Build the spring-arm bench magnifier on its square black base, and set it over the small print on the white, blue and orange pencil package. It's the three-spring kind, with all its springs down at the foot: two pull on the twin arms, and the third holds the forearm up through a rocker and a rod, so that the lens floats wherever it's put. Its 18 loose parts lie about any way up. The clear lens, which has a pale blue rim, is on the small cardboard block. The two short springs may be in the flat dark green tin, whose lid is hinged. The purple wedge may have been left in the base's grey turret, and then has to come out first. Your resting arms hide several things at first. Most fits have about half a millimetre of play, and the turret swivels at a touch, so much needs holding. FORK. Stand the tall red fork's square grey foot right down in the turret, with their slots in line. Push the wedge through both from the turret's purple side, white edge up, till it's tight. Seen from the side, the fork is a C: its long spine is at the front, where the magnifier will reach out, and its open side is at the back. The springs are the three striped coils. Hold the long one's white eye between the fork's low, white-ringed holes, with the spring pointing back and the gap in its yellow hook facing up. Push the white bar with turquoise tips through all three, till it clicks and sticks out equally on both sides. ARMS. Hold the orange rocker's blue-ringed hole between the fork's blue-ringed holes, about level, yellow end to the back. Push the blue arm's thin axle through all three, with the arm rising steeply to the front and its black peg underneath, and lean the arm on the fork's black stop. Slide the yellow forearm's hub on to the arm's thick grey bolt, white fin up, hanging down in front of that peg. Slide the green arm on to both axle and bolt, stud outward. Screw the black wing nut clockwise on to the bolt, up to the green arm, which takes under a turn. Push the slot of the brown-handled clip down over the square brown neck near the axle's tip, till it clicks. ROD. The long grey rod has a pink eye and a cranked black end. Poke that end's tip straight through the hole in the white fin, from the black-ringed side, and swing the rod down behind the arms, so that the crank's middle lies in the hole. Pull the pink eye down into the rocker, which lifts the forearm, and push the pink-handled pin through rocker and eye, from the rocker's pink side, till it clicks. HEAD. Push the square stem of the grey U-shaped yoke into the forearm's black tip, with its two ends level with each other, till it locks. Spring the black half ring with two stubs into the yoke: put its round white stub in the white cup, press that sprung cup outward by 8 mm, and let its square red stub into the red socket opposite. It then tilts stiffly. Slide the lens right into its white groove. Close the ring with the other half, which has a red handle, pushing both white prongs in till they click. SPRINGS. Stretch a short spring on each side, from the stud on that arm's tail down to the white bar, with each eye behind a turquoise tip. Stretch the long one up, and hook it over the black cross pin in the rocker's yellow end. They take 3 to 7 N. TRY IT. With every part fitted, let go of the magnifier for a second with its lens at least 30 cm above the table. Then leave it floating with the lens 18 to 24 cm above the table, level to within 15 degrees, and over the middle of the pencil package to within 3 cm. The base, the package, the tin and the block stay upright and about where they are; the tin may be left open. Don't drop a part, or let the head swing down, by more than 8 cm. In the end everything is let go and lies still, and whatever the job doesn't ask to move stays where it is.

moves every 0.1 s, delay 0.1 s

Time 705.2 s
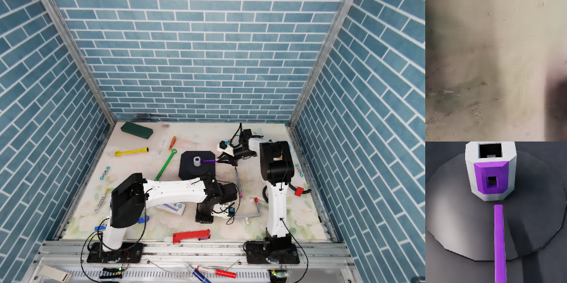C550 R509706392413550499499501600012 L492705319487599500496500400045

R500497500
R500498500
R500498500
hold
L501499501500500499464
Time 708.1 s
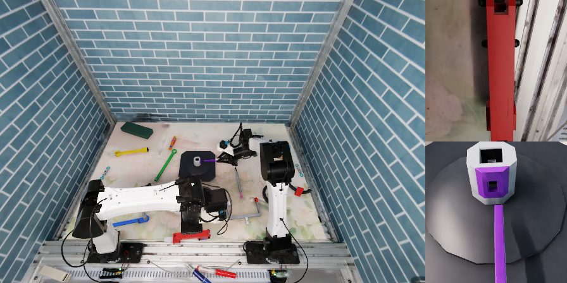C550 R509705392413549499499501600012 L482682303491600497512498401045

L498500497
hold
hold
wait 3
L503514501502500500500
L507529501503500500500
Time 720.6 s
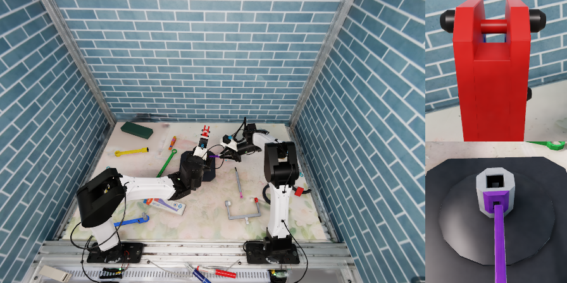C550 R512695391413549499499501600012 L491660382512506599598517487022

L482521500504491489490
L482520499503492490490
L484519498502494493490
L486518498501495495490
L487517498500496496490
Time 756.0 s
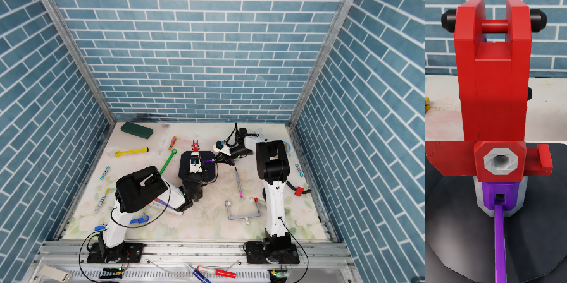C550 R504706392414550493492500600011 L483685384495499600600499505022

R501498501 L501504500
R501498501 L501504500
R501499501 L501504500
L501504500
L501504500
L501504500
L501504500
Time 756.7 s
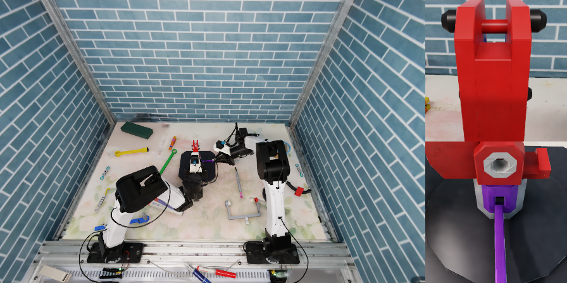C550 R504706392413549493492500600011 L483685384495499600600499505022

R499500500 L501504500
L501504500
L501504500
L501504500
L501504500
L501504500
L501504500
L501504500
L501504500
L501504500
L501504500
L501504500
L501504500
L501504500
L501504500
R497500500 L501504500
R495500500 L501504500
R493499500 L501504500
R492499500 L501504500
R490499499 L501504500
R488499498 L501504500
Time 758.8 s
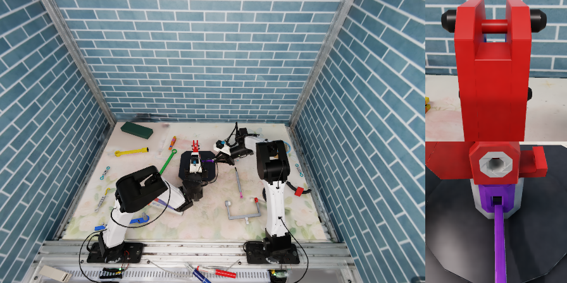C550 R504706392413549493493502600012 L483685384495499600600499505022

R489498498503499500490 L501504500
R489498498503498500490 L501504500
R489496498503498500490 L501504500
R489495497503497500490 L501504500
R489495497503497500490 L501504500
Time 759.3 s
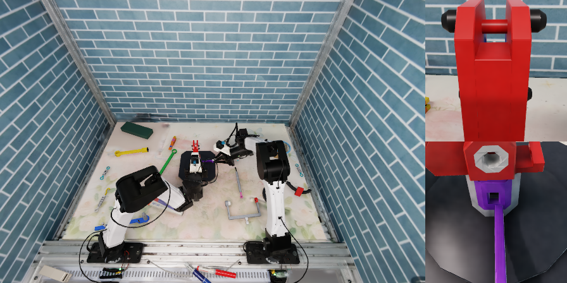C550 R504707392413549494495502600012 L483685384495499600600499505022

R489495498503497500490 L501504500
R489495498503497500490 L501504500
R490495498503497500490 L501504500
R490495498503497500490 L501504500
R490495498503497500490 L501504500
R490495498503497500490 L501504500
R490495498503497500490 L501504500
R490495498503497500490 L501504500
R493495497503497500490 L501504500
R496496497502497500490 L501504500
R497496497502497500490 L501504500
R499495498502497500490 L501504500
R501495499 L501504500
R501495499 L501504500
R501495499 L501504500
R501495500 L501504500
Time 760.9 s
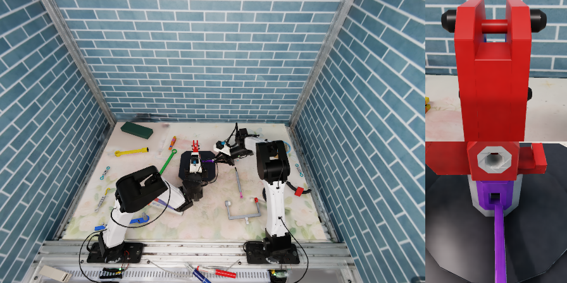C550 R504707392413549494493499600012 L483685384495499600600499505022

R501495500 L501504500
R501496500 L501504500
R501497500 L501504500
L501504500
L501504500
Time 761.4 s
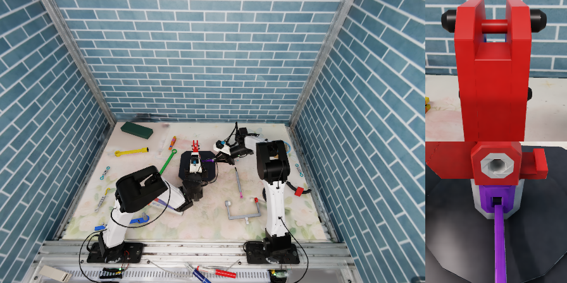C550 R504706392413550493492499600011 L483685384495499600600499505022

L501504500
R502501500 L501504500
R503502501 L501504500
R503502501 L501504500
R503502501 L501504500
R503502501 L501504500
R503502500 L501504500
R502502500 L501504500
R501502499 L501504500
R501503499499501500490 L501504500
R502503499499502500490 L501504500
R502503499 L501504500
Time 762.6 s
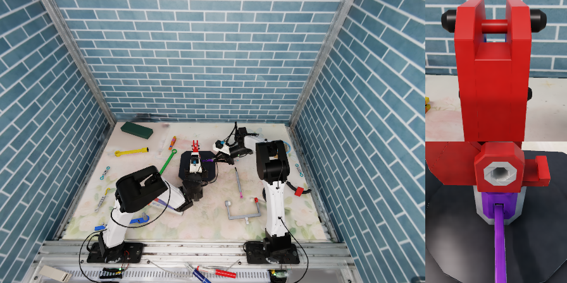C550 R504705392413549493491498600011 L483685384495499600600499505022

R502503499 L501504500
R502502500 L501504500
R502502500 L501504500
R502502500 L501504500
R502502500 L501504500
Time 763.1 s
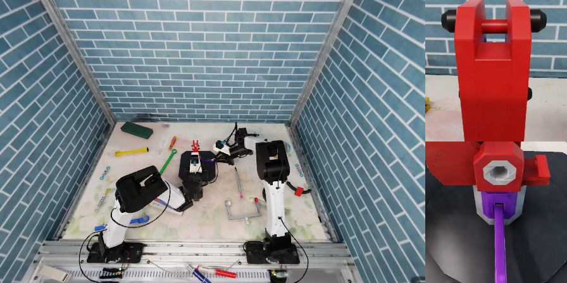C550 R504706392412548493492499600011 L483685384495499600600499505022

R502502500 L501504500
R502501500 L501504500
R502501500 L501504500
R502501500 L501504500
R502501500 L501504500
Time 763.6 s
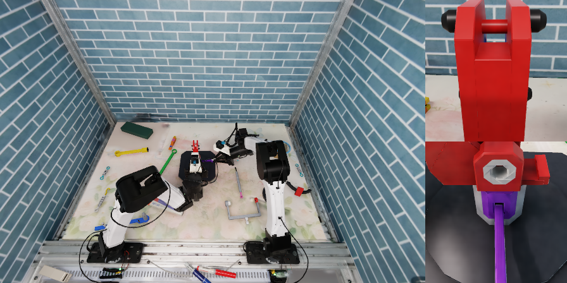C550 R504706392412547493492500600011 L483685384495499600600499505022

L501504500
L501504500
L501504500
L501504500
L501504500
L501504500
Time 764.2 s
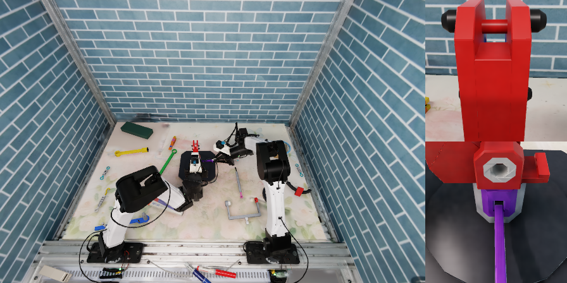C550 R504706392413548494492499600011 L483685384495499600600499505022

L501504500
L501504500
R501501501 L501504500
L501504500
L501504500
L501504500
L501504500
L501504500
R497497501 L501504500
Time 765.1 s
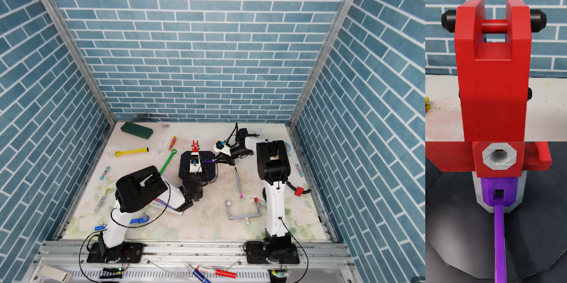C550 R505707392414551494493501600011 L483685384495499600600499505022

R497496502501498503490 L501504500
R497496502501499503490 L501504500
R497496502500499503490 L501504500
R497499500 L501504500
R498499500 L501504500
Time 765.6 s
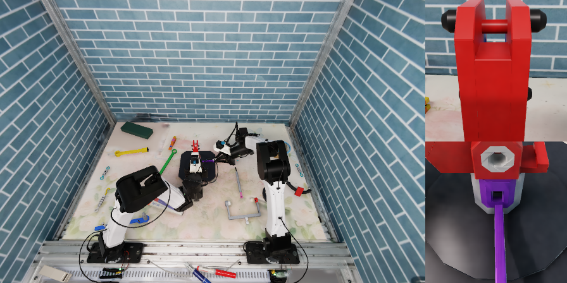C550 R505706392414551494493499600011 L483685384495499600600499505022

L501504500
L501504500
R499502499 L501504500
R500502499 L501504500
L501504500
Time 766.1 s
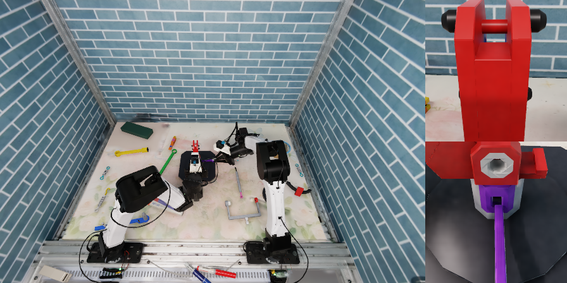C550 R505706392413549493492500600011 L483685384495499600600499505022

L501504500
L501504500
R497499500 L501504500
R494499500 L501504500
R493499500 L501504500
R493499501 L501504500
R492499499501500500490 L501504500
R490499498 L501504500
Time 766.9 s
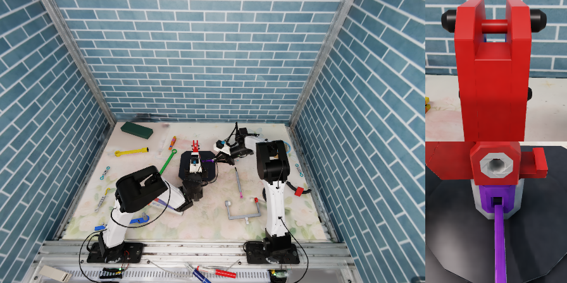C550 R504706392413549493493501600012 L483685384495499600600499505022

R491500498 L501504500
R491500498 L501504500
R491499498 L501504500
R491499498 L501504500
R491499498 L501504500
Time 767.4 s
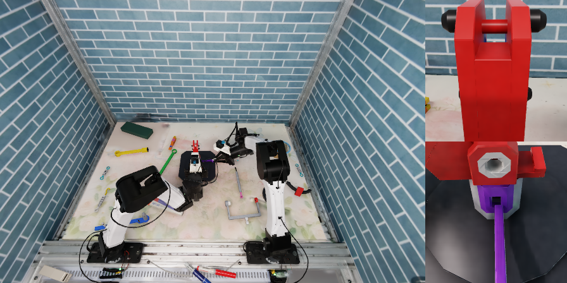C550 R504706392413549493494502600012 L483685384495499600600499505022

R491499498 L501504500
R491498498 L501504500
R492497497 L501504500
R492497497502498500490 L501504500
R492497497502498500490 L501504500
R491497497502498500490 L501504500
R491497497502498500490 L501504500
R492497497502498500490 L501504500
R495497497502498500490 L501504500
R498497497502497499490 L501504500
R498497497502497499490 L501504500
R500497498502498499490 L501504500
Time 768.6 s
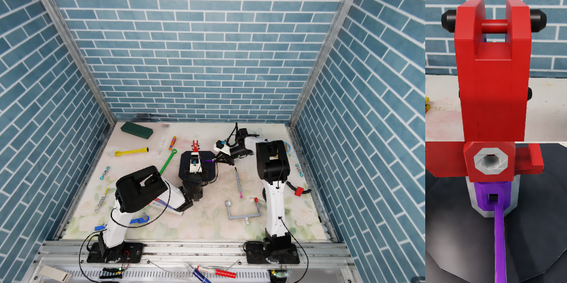C550 R504707393413549494494501600012 L483685384495499600600499505022

R502497499 L501504500
R502497499 L501504500
R502497499 L501504500
R502497499 L501504500
R502496499 L501504500
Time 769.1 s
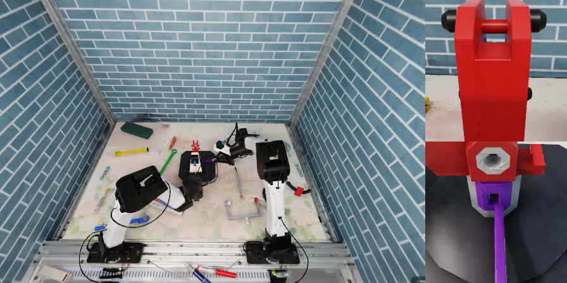C550 R504707393413549494493499600012 L483685384495499600600499505022

R502496499 L501504500
R502497499 L501504500
R502497499 L501504500
R501497500 L501504500
R501498500 L501504500
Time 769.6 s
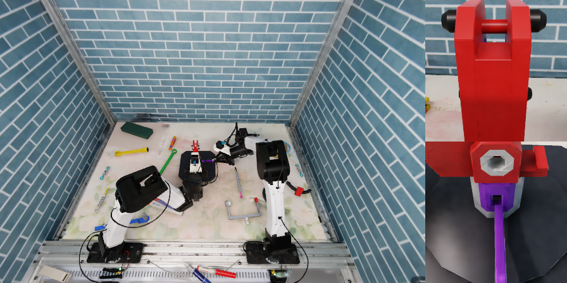C550 R504706392413549493492499600011 L483685384495499600600499505022

R501499501 L501504500
L501504500
L501504500
L501504500
L501504500
L501504500
L501504500
L501504500
L501504500
R500499501 L501504500
R499499500 L501504500
L501504500
L501504500
L501504500
L501504500
L501504500
L501504500
L501504500
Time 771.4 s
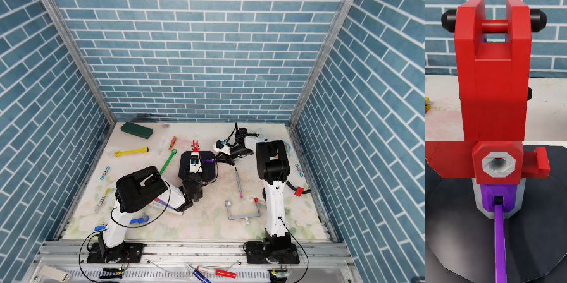C550 R504706392413549493492500600012 L483685384495499600600499505022

L501504500
L501504500
L501504500
L501504500
L501504500
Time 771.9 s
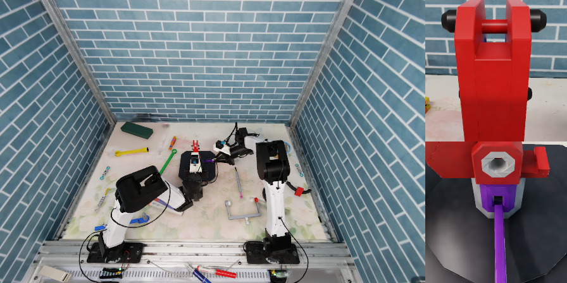C550 R504706392414550493492500600012 L483685384495499600600499505022

L501504500
R498499499500500502490 L501504500
R495499500 L501504500
R493499500 L501504500
R492499500 L501504500
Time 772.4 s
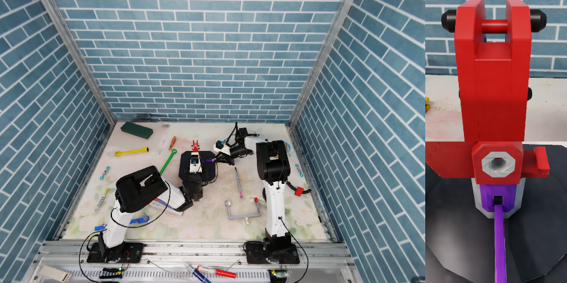C550 R504706392414550494493500600012 L483685384495499600600499505022

R490499499 L501504500
R489499498 L501504500
R489498498 L501504500
R489498499501498502490 L501504500
R489498499501497502490 L501504500
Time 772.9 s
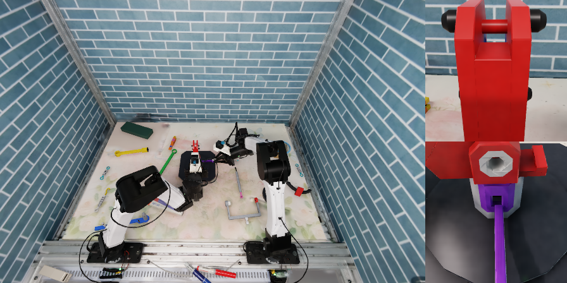C550 R504706392413550495495501600012 L483685384495499600600499505022

R489498499501497502490 L501504500
R489498499501497502490 L501504500
R489498499502497502490 L501504500
R489498499502497502490 L501504500
R489498499501497502490 L501504500
R489498499501497502490 L501504500
R489498499501497502490 L501504500
R489498499501497502490 L501504500
R489498499502497502490 L501504500
R489498499501497502490 L501504500
R492499499501497502490 L501504500
R495499498501497502490 L501504500
R496499498501497501490 L501504500
R499499500501497501490 L501504500
R501498501501497501490 L501504500
R501499502501498502490 L501504500
L501504500
L501504500
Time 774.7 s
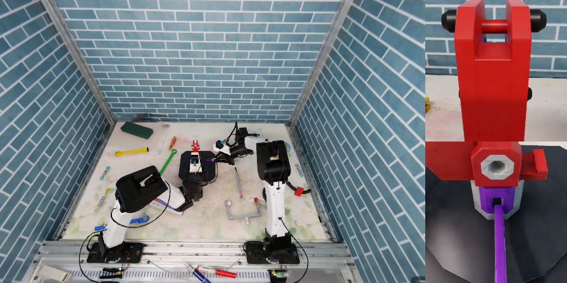C550 R504706392414550494493499600012 L483685384495499600600499505022

L501504500
L501504500
R501502501 L501504500
R504504502 L501504500
R505506501 L501504500
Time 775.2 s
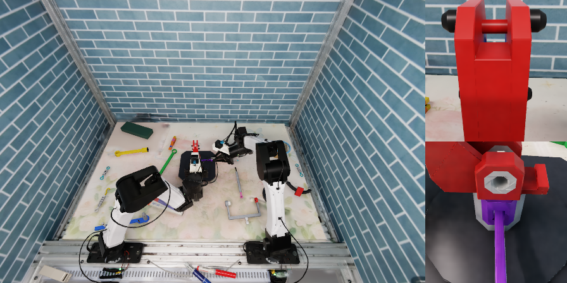C550 R503704392413549494491497600012 L483685384495499600600499505022

R505506501 L501504500
R504505500 L501504500
R503504500 L501504500
R502502500 L501504500
L501504500
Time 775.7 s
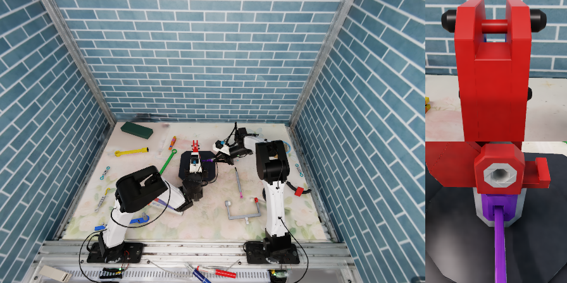C550 R503705392413548493491498600011 L483685384495499600600499505022

L501504500
L501504500
R498500499 L501504500
R495500498 L501504500
R493500498 L501504500
R493500499500500500490 L501504500
R492500498 L501504500
R490500498 L501504500
R488500498 L501504500
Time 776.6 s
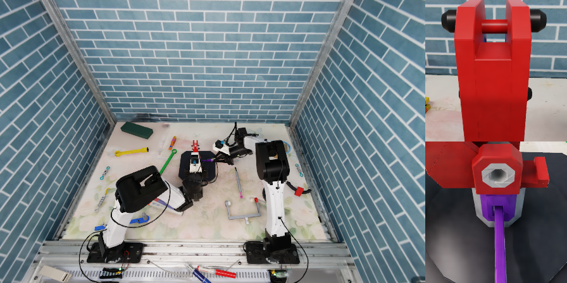C550 R503705392412548493492500600011 L483685384495499600600499505022

R488500498 L501504500
R492501498 L501504500
R495501498 L501504500
R497501499 L501504500
R497501499 L501504500
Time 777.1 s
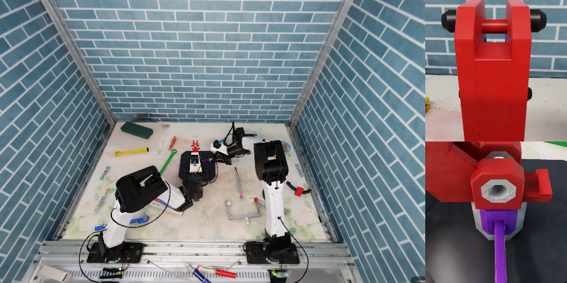C550 R501705392412548492491500600012 L483685384495499600600499505022

R497501499 L501504500
R497501499 L501504500
R498500499 L501504500
R498500499 L501504500
L501504500
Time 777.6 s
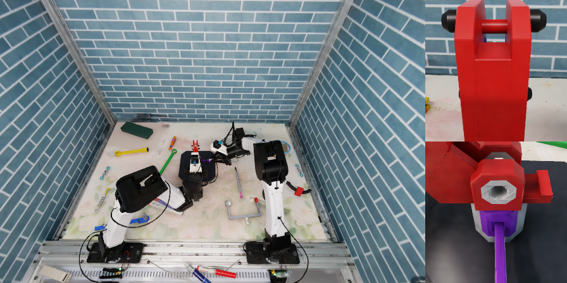C550 R500706392412546493492500600012 L483685384495499600600499505022

L501504500
L501504500
L501504500
L501504500
L501504500
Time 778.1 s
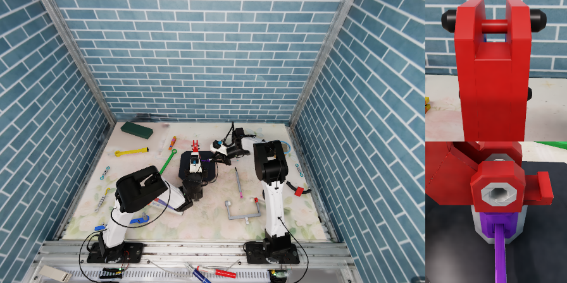C550 R500705392412547493492500600011 L483685384495499600600499505022

R496501499 L501504500
R492500499 L501504500
R488501498 L501504500
R485501498 L501504500
R488501499 L501504500
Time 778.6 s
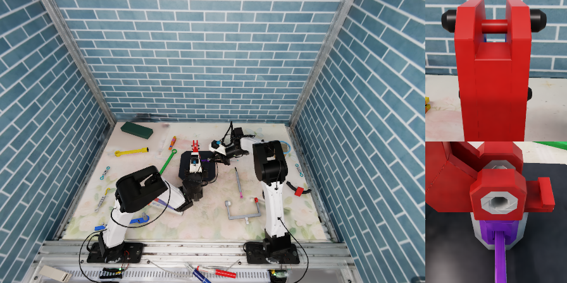C550 R498705392413548493492499600011 L483685384495499600600499505022

R489501498 L501504500
R487501498 L501504500
R489501498 L501504500
R489501498 L501504500
R490502498 L501504500
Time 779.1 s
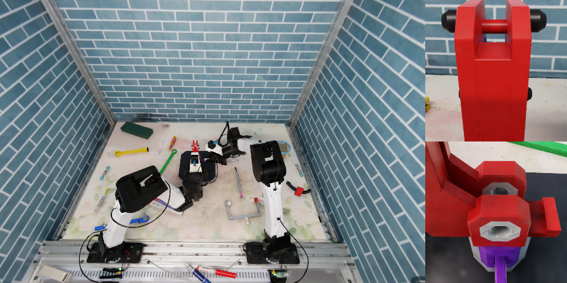C550 R494705391413549493492499600011 L483685384495499600600499505022

R490501498 L501504500
R493501499 L501504500
R493502499 L501504500
R494502499 L501504500
R494502499 L501504500
